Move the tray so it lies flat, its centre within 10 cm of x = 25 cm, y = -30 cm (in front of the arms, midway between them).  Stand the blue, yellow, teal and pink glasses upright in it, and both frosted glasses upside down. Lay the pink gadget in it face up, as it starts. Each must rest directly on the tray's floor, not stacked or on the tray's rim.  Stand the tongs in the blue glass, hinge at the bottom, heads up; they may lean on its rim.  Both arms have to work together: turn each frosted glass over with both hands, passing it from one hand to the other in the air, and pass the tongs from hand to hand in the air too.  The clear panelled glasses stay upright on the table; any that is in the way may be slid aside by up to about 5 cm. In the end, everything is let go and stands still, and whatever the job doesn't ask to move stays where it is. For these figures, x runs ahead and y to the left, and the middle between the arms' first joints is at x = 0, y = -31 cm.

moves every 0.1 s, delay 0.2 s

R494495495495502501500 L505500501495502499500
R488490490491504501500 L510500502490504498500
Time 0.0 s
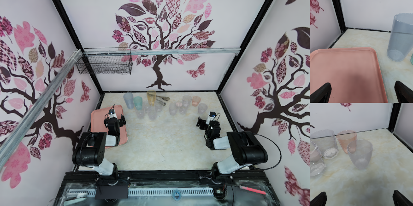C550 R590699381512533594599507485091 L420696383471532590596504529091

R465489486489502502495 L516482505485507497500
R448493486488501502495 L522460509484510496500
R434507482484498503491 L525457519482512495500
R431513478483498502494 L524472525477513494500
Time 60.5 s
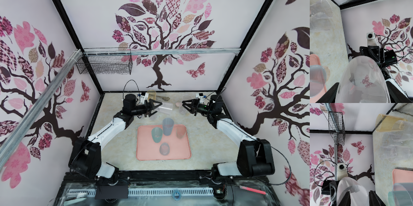C550 R541653382414519548522597501026 L503650367592526531532407484063

R506553513498496465500 L467533446509519544500
R505552512499495465500 L467526443511520543500
R505545513501495465505 L464522442511520543500
R506538515502495465505 L462520442511519543500
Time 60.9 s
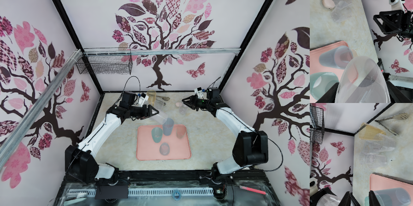C550 R543663389423544547552585505026 L494655356578558524562430466063

R509534517503495466500 L460521449511517543500
R510532517503496466500 L460523455512516543500
R510531517502496466500 L465530460512515541500
R510530517502497466500 L468537463513514539500
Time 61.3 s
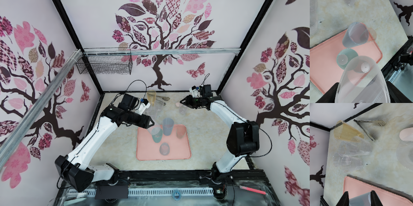C550 R544673397439564546576564512030 L486656341555580524575465443063

R510529518502497466500 L481544474511511528500
R512528517502497466500 L490551484509508519500
R511527517501497466505 L498564497506503509500
R511525517501498467505 L505574505504501502500
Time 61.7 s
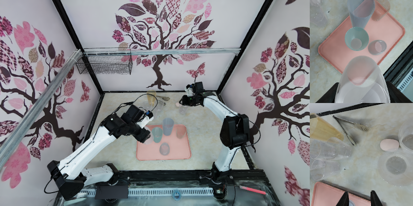C550 R545681404460579547592536519030 L482666330536589528569495428063

R509523515501498471500 L504578504501500500500
R508521512501498474500 L503573502500499499500
R506517509500499480500 L502559500500499499500
R504513508500499483500 L500549497499499500500
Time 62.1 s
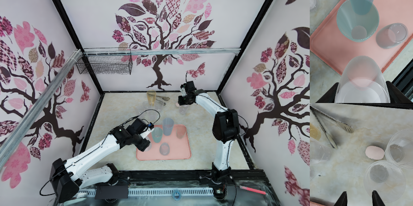C550 R546689411481585548597508524034 L480690329531591528569499427063

R503509504499500489500 L499536497498499501500
R502507500499501493500 L497530495497499503500
R502505496498501496500 L498521496496499503500
R501505495498502498500 L498513496496498502500
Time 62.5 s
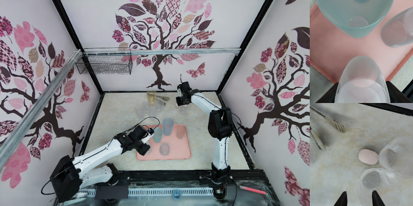C550 R546692414491586550597496525034 L480701330531590529568499427063

R500505495497502499500 L497511495496498502500
R500505494497502499500 L497510494496498502500
R500505494497502499500 L496511494496498503500
R500505494497502499500 L496511494496498503500
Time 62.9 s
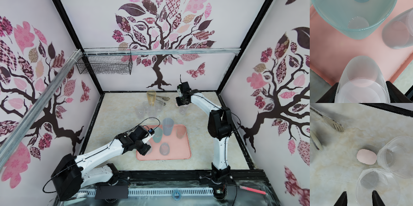C550 R546692414492586550597495525034 L481701330532590529568500427063

R500505494497502500500 L496511493496499503500
R500505494497501500500 L496511493496499503500
R500505495 L496510494496499502500
R500505495 L495509495496499502500
R500504496 L496507495497499502500
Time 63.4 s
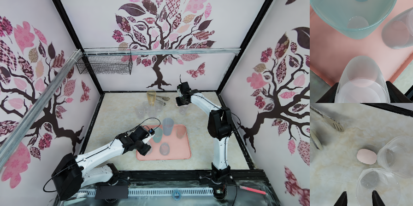C550 R546692413492587549597495525034 L481702330531591528569499427063

R500503498 L497504496
R501503499 L498503497
R501502500 L498502498
L498501498
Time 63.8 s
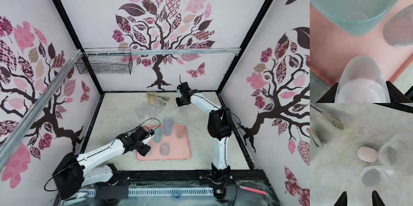C550 R546693412492587548597495525034 L480704329530592527569499428063

hold
hold
hold
hold
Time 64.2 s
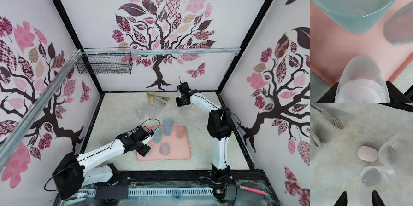C550 R546693412492587548597495525034 L480704328529592526569499428063

hold
R498502503501500500500 L501500500500500499514
R496503506503500501500 L501499500500500499512
R497517507 L500500500500500500514
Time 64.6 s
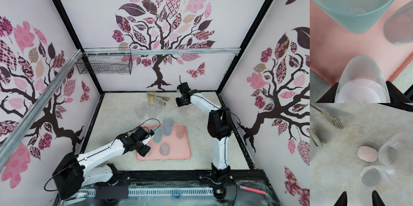C550 R546693412492588548597495525034 L480704328529592526569499428067

R497528507502500501500 L500500499500500500506
R499533506 L499493498
R500530507501500500500 L498487498499500501500
R500516508 L498475498
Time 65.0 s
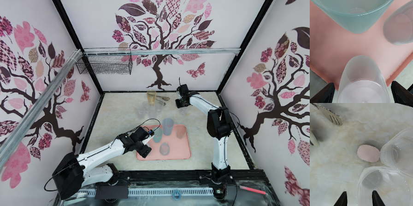C550 R546702412493588546597495525034 L480704328529592526569499428081

R498504509504500501500 L500463500
R497495508504500501500 L502457502
R498493506503500501500 L501458501502500498500
R499494505502500501495 L500468501
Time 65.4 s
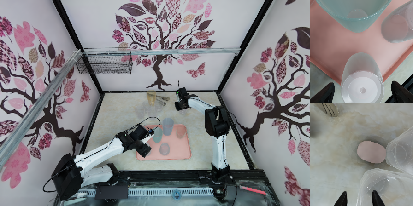C550 R546706413493589546597495525034 L480696328528592525569498428081

R499494505502500501495 L500477501502501499500
R498494505502500501490 L500491500501501500500
R498494505502500501490 L500500500
R498493505502500501490
